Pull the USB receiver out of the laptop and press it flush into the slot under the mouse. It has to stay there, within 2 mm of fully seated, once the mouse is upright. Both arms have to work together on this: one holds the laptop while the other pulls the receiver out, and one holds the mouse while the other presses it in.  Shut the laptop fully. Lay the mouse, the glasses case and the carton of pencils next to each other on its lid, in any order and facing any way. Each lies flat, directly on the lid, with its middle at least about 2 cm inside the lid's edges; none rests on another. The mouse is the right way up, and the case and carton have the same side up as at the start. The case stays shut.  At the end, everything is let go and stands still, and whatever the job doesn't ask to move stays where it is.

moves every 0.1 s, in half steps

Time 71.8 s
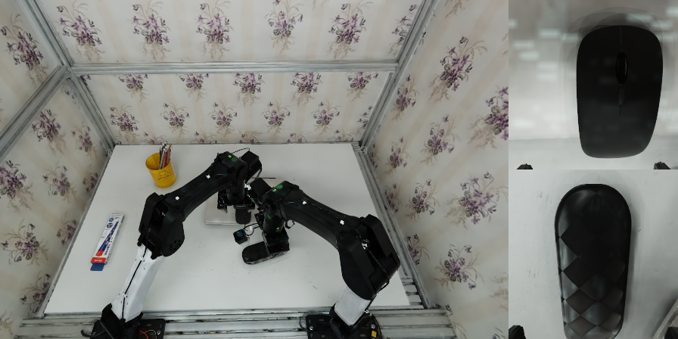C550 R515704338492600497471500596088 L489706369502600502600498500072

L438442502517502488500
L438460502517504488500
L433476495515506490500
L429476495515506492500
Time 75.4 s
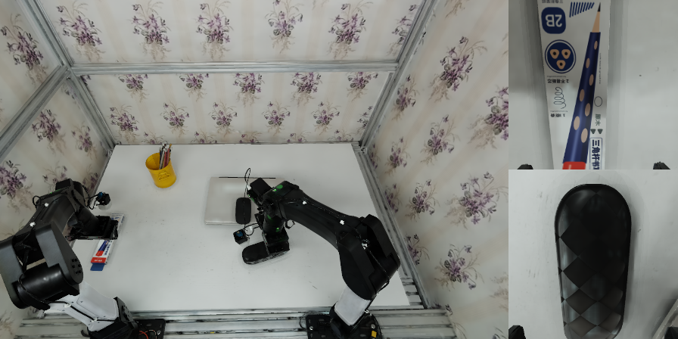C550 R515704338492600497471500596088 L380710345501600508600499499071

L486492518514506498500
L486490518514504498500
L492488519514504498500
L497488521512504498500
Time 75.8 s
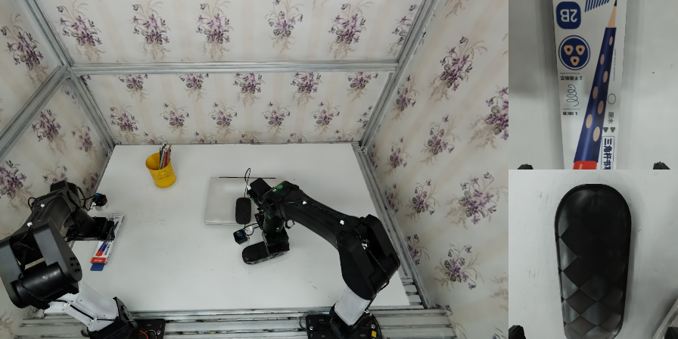C550 R515704338492600497471500596088 L377710345501600508600499498071

L501488522512504498500
L503488522512504498500
L503490520512504498500
L503490520512504498500
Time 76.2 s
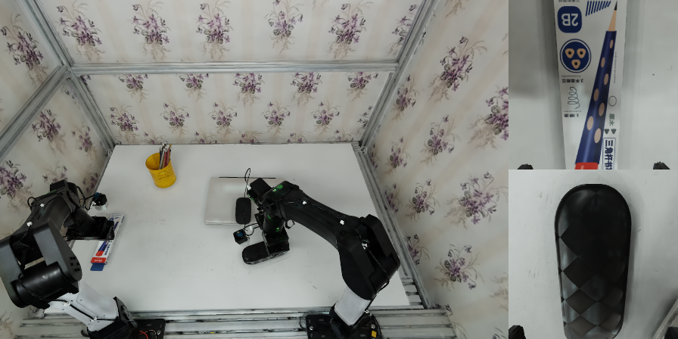C550 R515704338492600497471500596088 L377710345501600509600499498071

L502490518512502498500
L502490514508502499500
L501492508506502499500
L501492504
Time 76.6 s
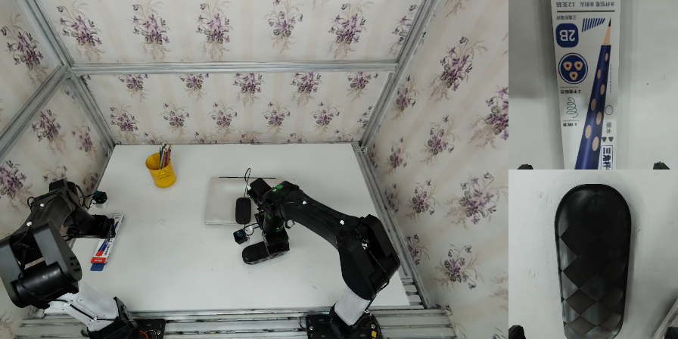C550 R515704338492600497471500596088 L378709347503599513600498496071

L500494502
L500494500
L498496500
L498496500
L498496500
L498496498
hold
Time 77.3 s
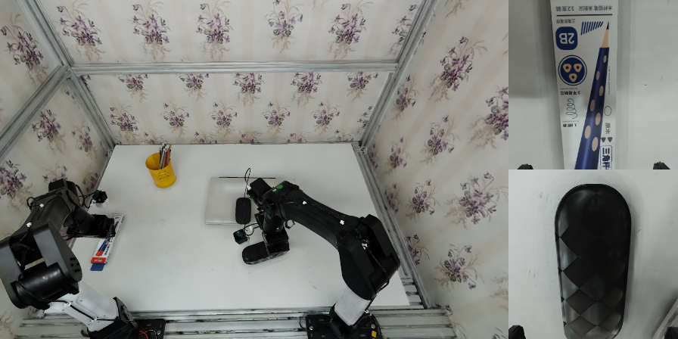C550 R515704338492600497471500596088 L378709347503599513600498496071

hold
hold
hold
R496524499 L499524506
R494544497 L498546512500498500500
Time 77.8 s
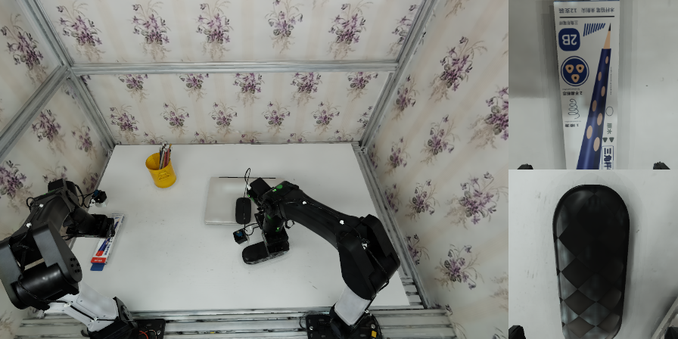C550 R514705338491600498471500596088 L377708348502599515600499496071

R496544497 L498546512
R497552492 L503560506496498499500
R493550495 L506564503494498497500
R493548493 L508562501494498497500
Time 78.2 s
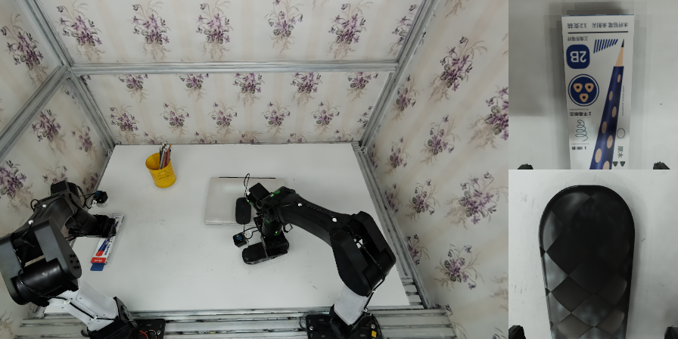C550 R514710338492600498471500596088 L376712350500599517600500496071

R495546493 L506556499494496497500
R495538495 L508550497494498497500
R495534495 L509544495494498497500
R497532492 L511544494491498495500
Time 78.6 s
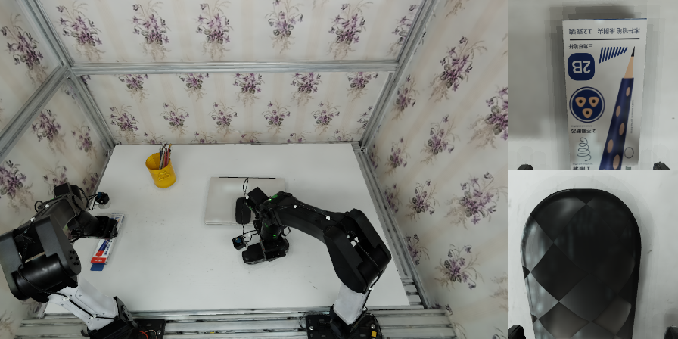C550 R513716338492600498471500596088 L375716351500598518600501497071

R499526490 L513540492491498495500
R501524490 L513536490491498495500
R501524490 L513532490491498495500
R502528488 L515532488491498495500
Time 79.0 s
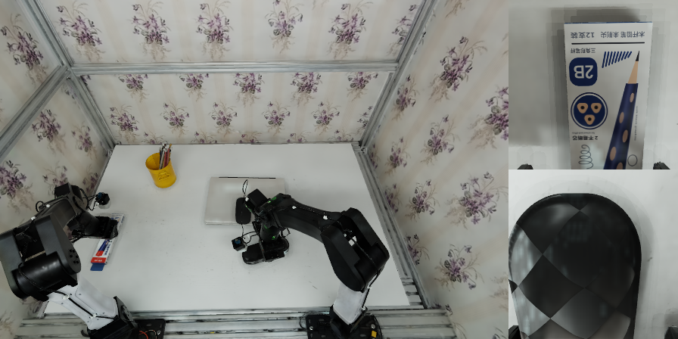C550 R513718339491600499471499596088 L375717352500598518600501497071

R502526488 L515532488489498495500
R502520488 L514532486489498495500
R502514488 L513526488491498495500
R504510487 L507516491494498499500
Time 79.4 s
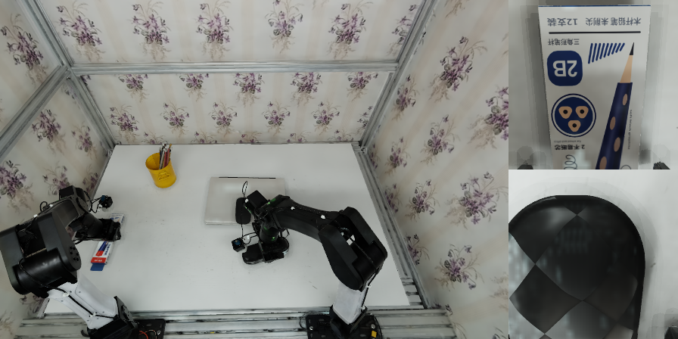C550 R512720339491600498471499596088 L377721350502599514600498497071

R504510487 L501504496
R505508489
R501504494
R501502496500502500463 L498500498500500500464
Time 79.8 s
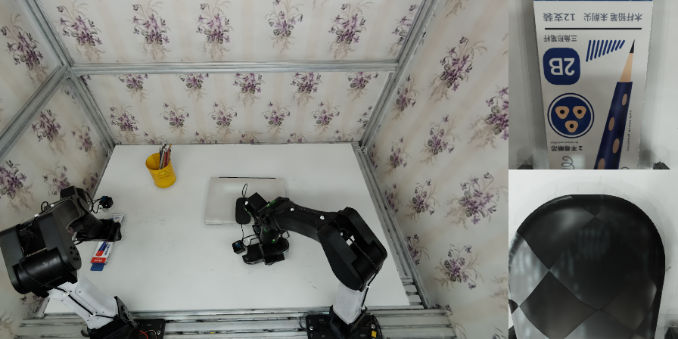C550 R513721337492600497471500596088 L377721350502599514600498498071

R500500498500502502463 L498500500500500500464
R500500500500500502479 L500500500500500500481
R500498500500500502488 L500500500500500500491
R500498500500500502488 L500500500500500500490
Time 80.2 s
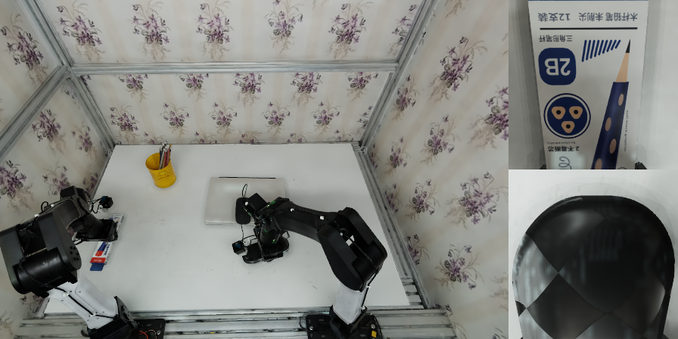C550 R513721337492600497471500596063 L377721350502599514600499498046

R500498500500500502488 L500500500500500500490
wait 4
R500474500 L500474500
R498450498 L500450500
R500426514500508500490 L517430510
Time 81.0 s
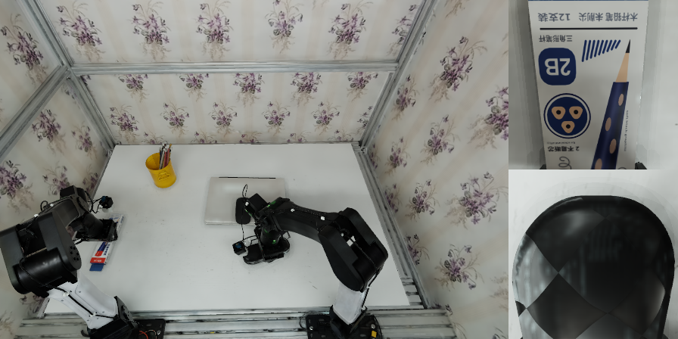C550 R513721336493600497471501596063 L377721350502599513600498498046

R499404534500516502490 L533416520
R497414549503530504490 L559426530
R504436546502542502490 L575444530
R509462525498536500490 L558464523
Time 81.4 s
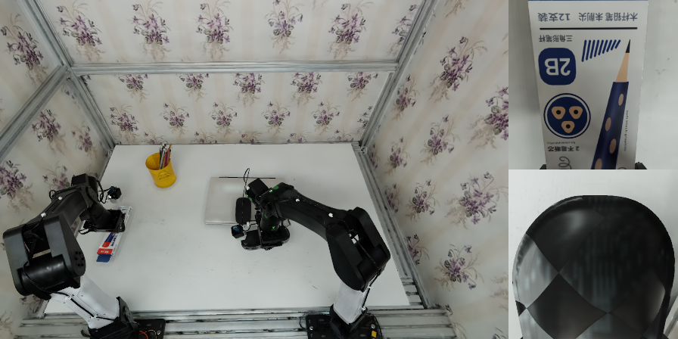C550 R512710343490600500481498598063 L385713354502599513600499495046

R509472523496538499490 L556470523502494502490
R507472533498542498490 L559468530506492501490
R503474536500538500490 L546468530506492503490
R501478540500542500490 L557468535508494503490
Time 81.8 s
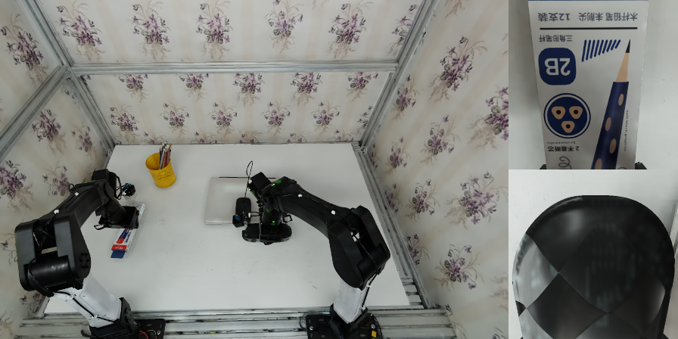C550 R513707347490599500501500600063 L397713358503599511600498495046

R505482540498544498490 L560468538508492503490
R503484536500538498490 L547470532506492501490
R504482542500542498490 L555472537506492501490
R506480542500546498490 L559478536504492499490
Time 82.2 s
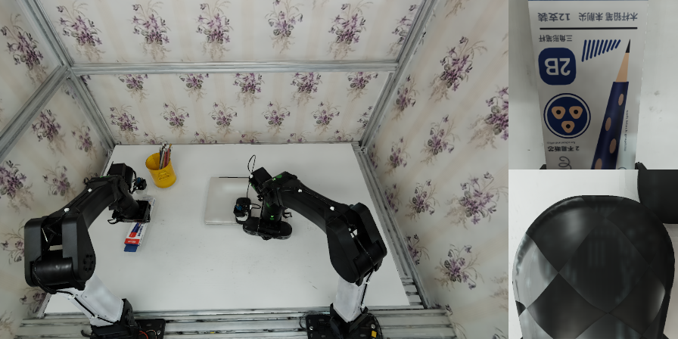C550 R513706351490599501520501598063 L407710362502599513600499495046

R505482540502540498490 L548484530502492502490
R506482544502542498490 L557486531502494500490
R508482545501544496490 L559484532502492502490
R506484544501538496490 L549484532502492502490
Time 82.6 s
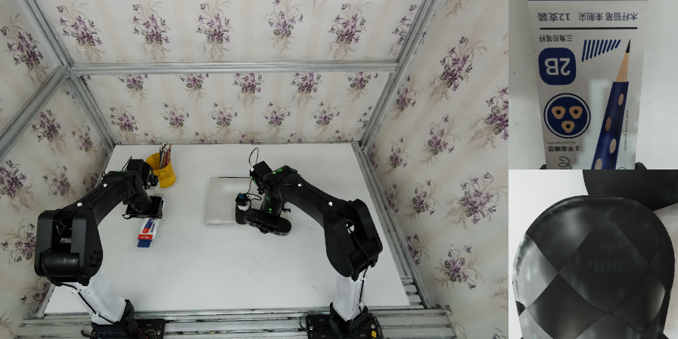C550 R514705356490599502538502592063 L417710366502599513600499496046

R508484545501542496490 L557484535502494502490
R508484545501546496490 L561484534502492502490
R508486541501540496490 L548484530502492502490
R508488545502542498490 L557486531502494502490
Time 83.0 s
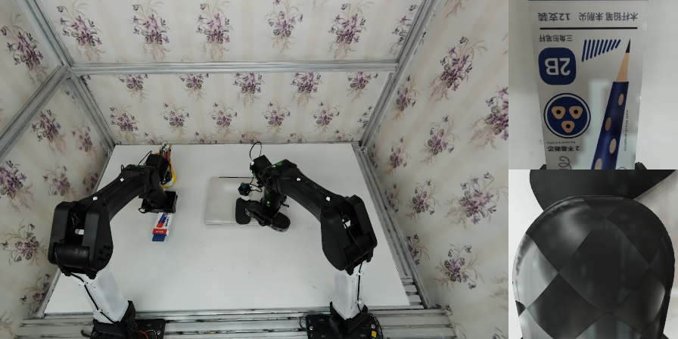C550 R514704361491600504555502584063 L427709370502599513600499496046

R510488547501546496490 L559484532502494502490
R510490543501538496490 L548486530502494502490
R510490547504542497490 L557486531502494502490
R510492547501546496490 L561486532500494502490
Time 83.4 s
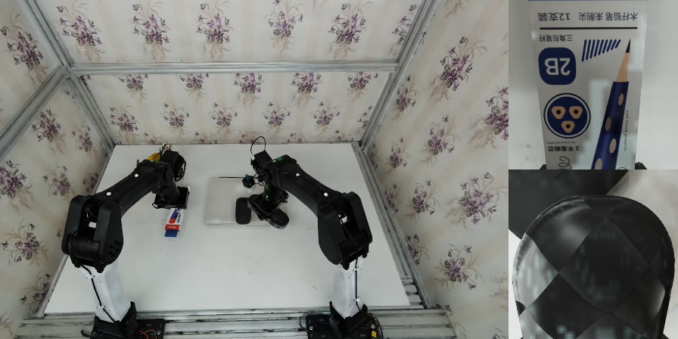C550 R515704366492600504570503572063 L437709375502599513600499497046

R510492541503540496490 L548484530503494504490
R508494547504542497490 L556486529502494502490
R510494547504546497490 L560486528500494502490
R508494545504540497490 L548486530503494504490
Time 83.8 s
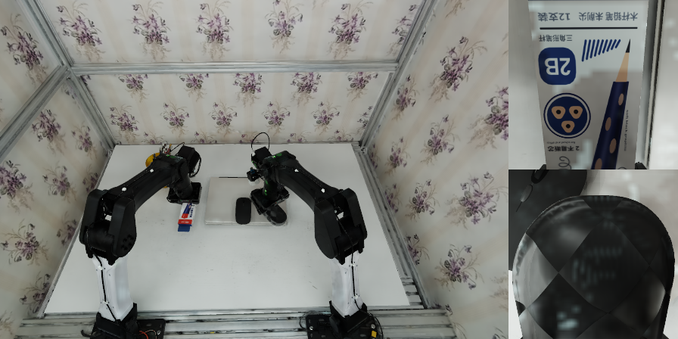C550 R515704371493600505582503557063 L447708380501599513600499497046

R511494549503542496490 L556488529503494504490
R511496549503546496490 L560488526501494504490
R510496545503538496490 L546486526501494504490
R512498547503544496490 L552488525
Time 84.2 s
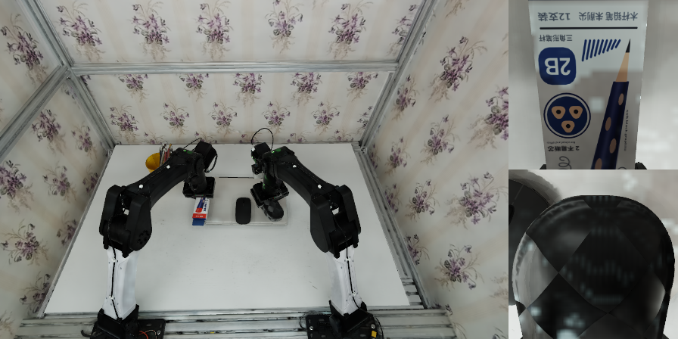C550 R515705376494600506590503543063 L457708384501599515600499498046

R515498550501548496490 L554490523499496504490
R514500559503556496490 L558496526
R516504560503560496490 L558506524
R518514556503558494490 L540524511499496504490
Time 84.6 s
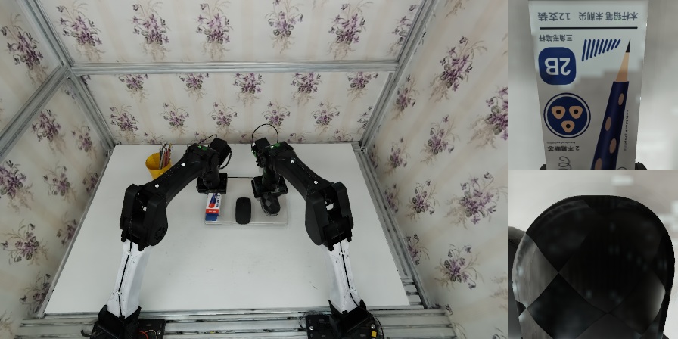C550 R516706384495600507598503517063 L469709389502599515600499498046

R517520554501552494490 L521532505497494504490
R516514540501538494490 L504522501499494504490
R516520530503524494490 L497518506
R515520522503514494490 L495512507
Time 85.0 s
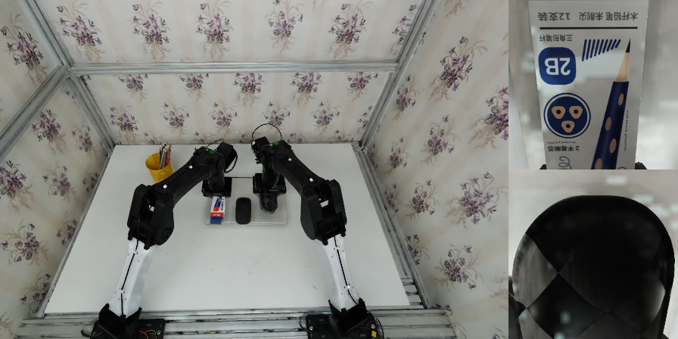C550 R516710388497600506600503501063 L471713388501599512600500499046

R513522522505508495490 L495514507
R515530520503506494490 L495514505
R515530518503504494490 L497508508
R513528518503504494490 L495508509
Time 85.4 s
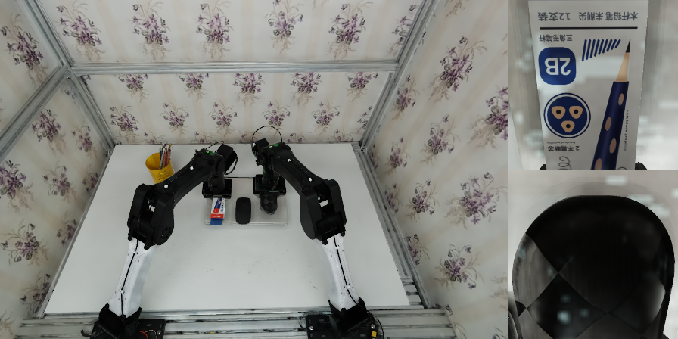C550 R517713388497600506600503499063 L471716388500599512600500499046

R513526518503504494490 L495510507
R513526518505504495490 L495512505
R512528517505504495490 L495512505
R512522515503504494490 L494510503
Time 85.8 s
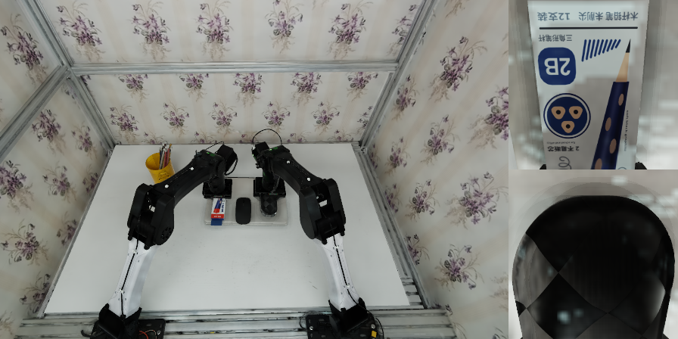C550 R517716388498600505600502499063 L471717389501599513600499499046

R511508519505504495490 L494510503
R511502521507504495490 L494510503
R511502521505504495490 L494508503
R511502519505504495490 L494510503
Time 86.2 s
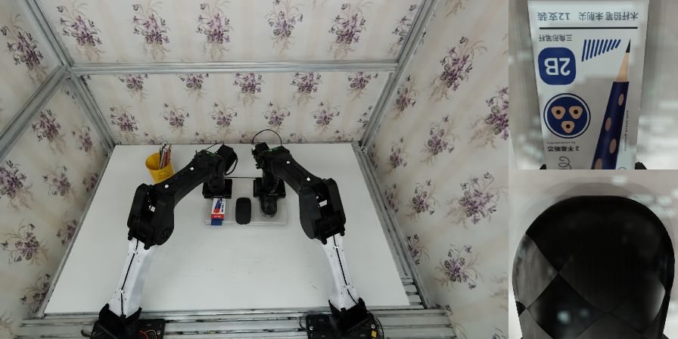C550 R517717388498600505600502499063 L471717389501599513600499499046

R512502517505504495526 L494508503501500504525
R510502517505502495526 L494508503501500504525
R508500513503502496519 L494508503501500504519
R503500510 L496504501
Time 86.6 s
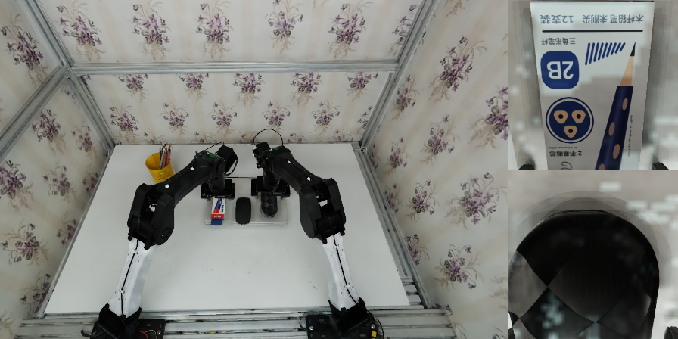C550 R518717390500600507600501498087 L471717389500599514600500499069

R499502504 L496504501
hold
R499502496
hold
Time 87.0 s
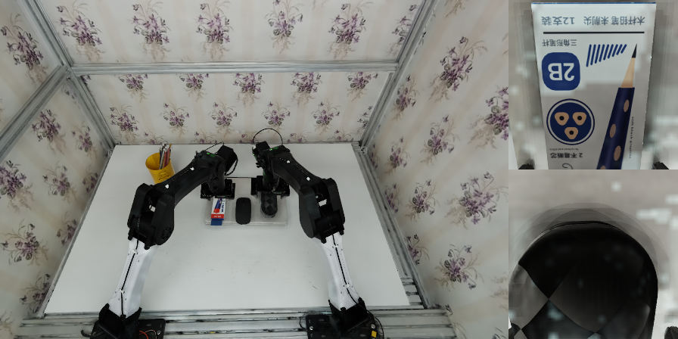C550 R518717391500600508600500497087 L471717389500599514600501500070

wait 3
R499464494 L499466494
R499428492 L498432488
R516400486 L483400482
R535388475 L467378476
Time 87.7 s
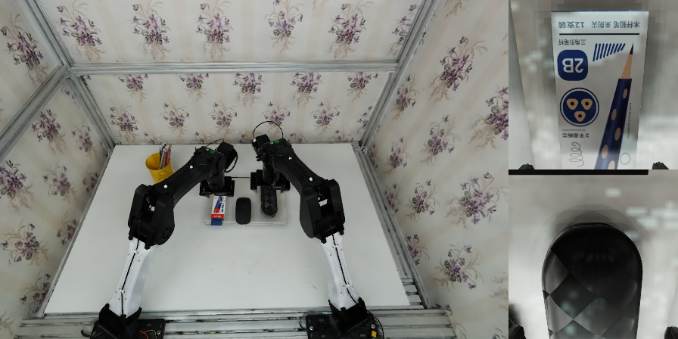C550 R518709392500600509600501497087 L470713389497599513600503500070

R563408461 L444388471
R580414463 L426388476505500495500
R581420469 L423396482509500493500
R559442472 L446420485507502493500
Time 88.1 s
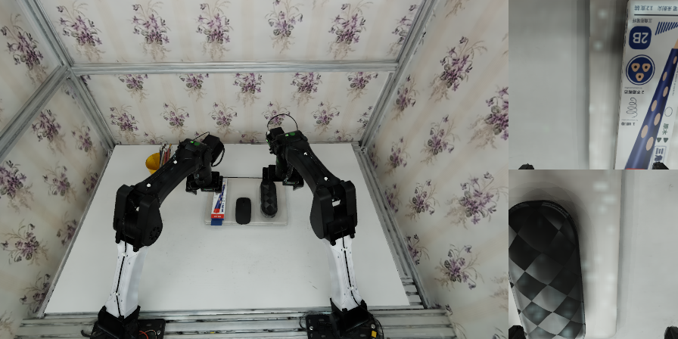C550 R530699389501600508600500494087 L459702386496599512600504502070

R545460474500492502500 L460436487505504493500
R535470475500492502500 L470448486505506493500
R533470475500492502500 L471450482503506494500
R532464482503494504500 L472442486507504491500
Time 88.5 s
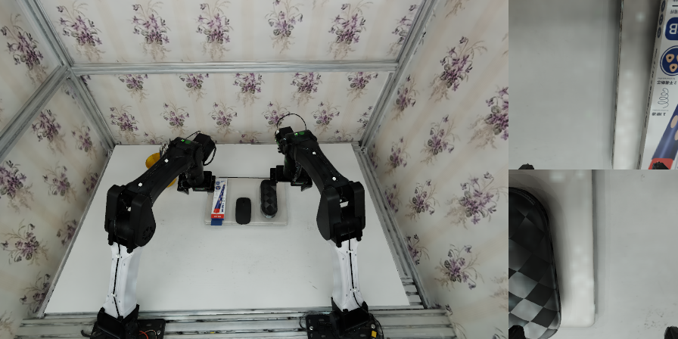C550 R535698387502600506600499495087 L453701385495599510600505501070

R528460484504494503500 L479438491509504491500
R522464483504494503500 L485442490509504491500
R517468479503494504500 L487446490509504489500
R517470479503496504500 L486448488507504491500
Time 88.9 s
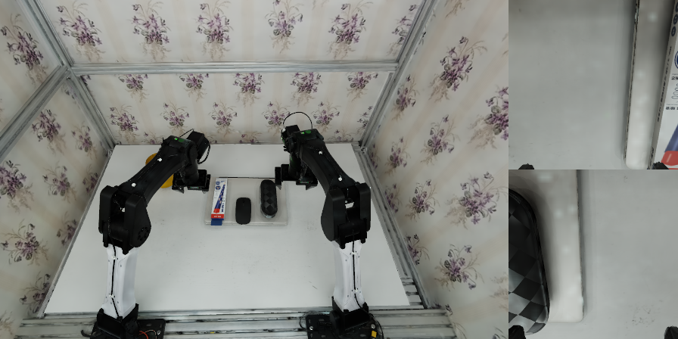C550 R539696387501600507600499496087 L450699385495599511600505501070

R518470481503496504500 L487448490507502489500
R516470482503496504500 L491446493509502489500
R510470485503496504500 L497448490509502489500
R504472483503496504500 L503450490509502489500
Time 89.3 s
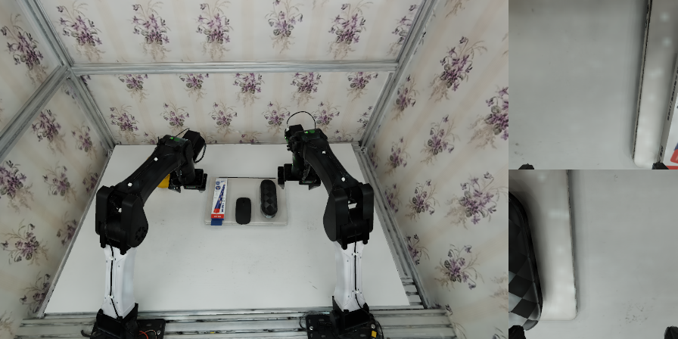C550 R541695386502600507600499495087 L447699385495599511600505501070

R502474484503496504500 L505452489509504489500
R502474486503496504500 L507454491507504489500
R502474486503496504500 L507454493507502489500
R502474486503496504500 L505458495507502491500
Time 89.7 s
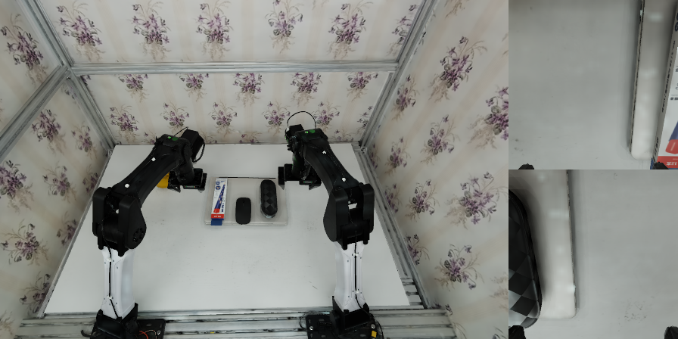C550 R541695386502600507600499496087 L447697384497599511600503500070

R500478488503496504500 L504468497507500493500
R501486492 L502482500
R499498494
R498506498 L500506502
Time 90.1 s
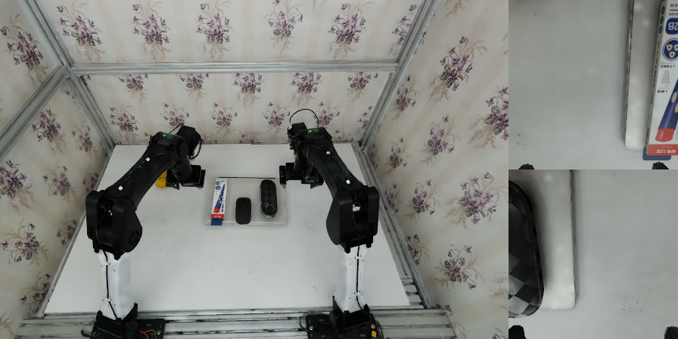C550 R542691384500600509600500498087 L448691383500599515600500500070

R498506498 L500508502
R498504502 L498508500
R498504502 L498508500
R500504502 L498508500
R500504502 L500508500
R500504502 L500508498
R500504502 L500508498
L500508498
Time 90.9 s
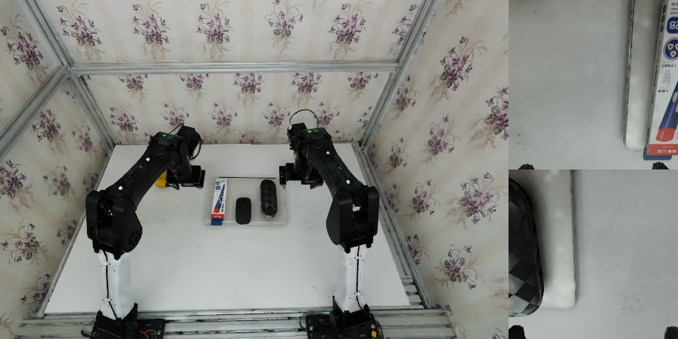C550 R542691384500600508600500498088 L447692383500599515600500500070

R500504502 L500506500
R500504502 L500504500
L502504500
L500504500
L502504502
L500504500
L500504500
L500504500
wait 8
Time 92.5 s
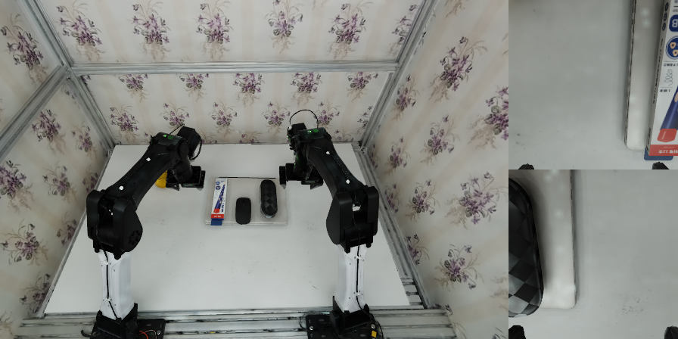C550 R542692384500600508600500498088 L447692383500599514600500500070

hold
hold
hold
hold
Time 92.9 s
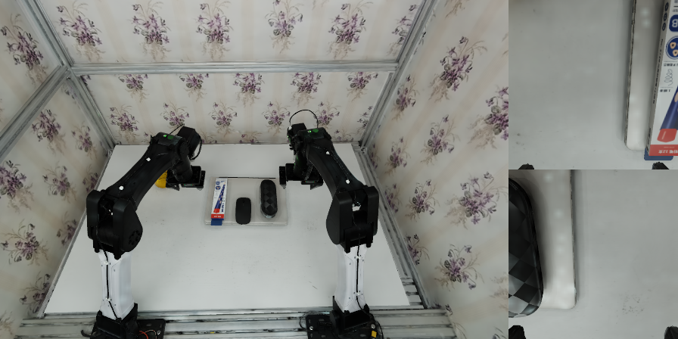C550 R542692384500600508600500498088 L447692383500599514600500500070

done
